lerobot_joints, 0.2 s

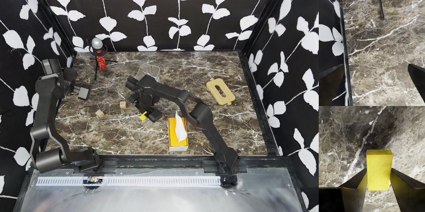R joints 53 133 113 -69 -10 97, 253 77 40, -13 12 -98, -70 -71 0, 25. L joints 18 75 64 -45 -1 33, 323 409 181, 54 18 -82, -17 -93 -31, 86. Camera -152 -13 859, 49 1 -87, 0 -100 -1
{"right_j1.pos": 52.7, "right_j2.pos": 133.2, "right_j3.pos": 113.2, "right_j4.pos": -68.9, "right_j5.pos": -9.8, "right_j6.pos": 97.4, "right_grip.pos": 29, "left_j1.pos": 17.6, "left_j2.pos": 75.0, "left_j3.pos": 64.5, "left_j4.pos": -44.8, "left_j5.pos": -0.6, "left_j6.pos": 33.0, "left_grip.pos": 100}

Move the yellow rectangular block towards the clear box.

{"right_j1.pos": 52.6, "right_j2.pos": 132.7, "right_j3.pos": 111.6, "right_j4.pos": -67.2, "right_j5.pos": -10.0, "right_j6.pos": 97.0, "right_grip.pos": 0, "left_j1.pos": 17.6, "left_j2.pos": 75.0, "left_j3.pos": 64.5, "left_j4.pos": -44.8, "left_j5.pos": -0.6, "left_j6.pos": 33.0, "left_grip.pos": 100}
